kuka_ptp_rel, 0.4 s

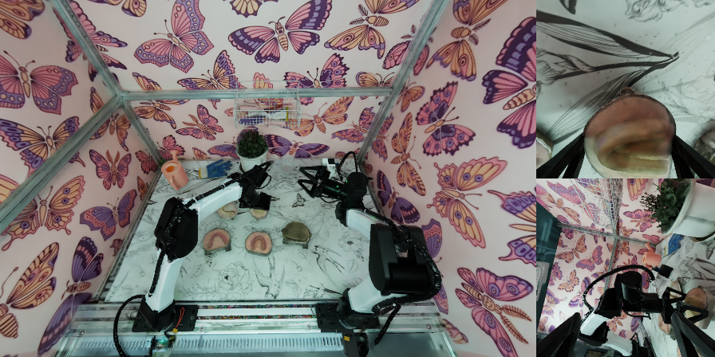R joints -3 95 47 54 -64 85, 404 -173 258, 48 88 5, 19 -5 -98, 95. L joints -37 129 107 -52 1 -25, 403 -1 55, 21 -19 -96, -21 -97 15, 88. Camera -49 -48 798, 64 0 -77, -1 -100 -1

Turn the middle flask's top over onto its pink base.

R: PTP_REL {A1 1.21, A2 -2.01, A3 -5.18, A4 3.85, A5 0.50, A6 0.55}
L: PTP_REL {A1 3.25, A2 -6.86, A3 -7.55, A4 8.26, A5 11.98, A6 -3.02}
L: GRIP(59.6)
